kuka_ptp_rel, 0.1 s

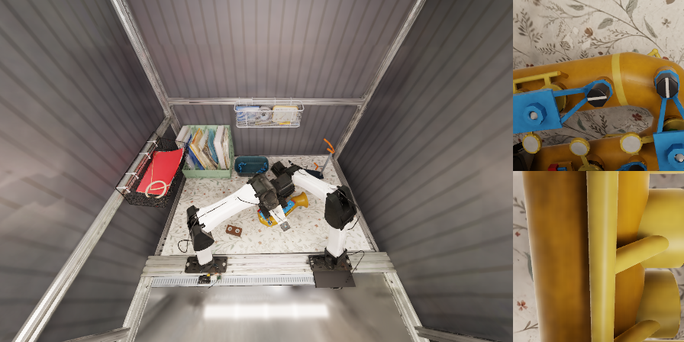R joints 33 111 92 -61 4 83, 344 -94 110, 16 3 -99, -76 -64 -14, 31. L joints -62 102 110 -81 -1 94, 179 -29 245, 13 -25 -96, -40 87 -28, 59. Camera -125 54 897, 63 0 -77, -1 -100 -1

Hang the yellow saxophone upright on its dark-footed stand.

R: PTP_REL {A1 -0.38, A2 -1.07, A3 -1.15, A4 3.03, A5 0.87, A6 -3.18}
R: GRIP(0.0)
L: GRIP(60.3)
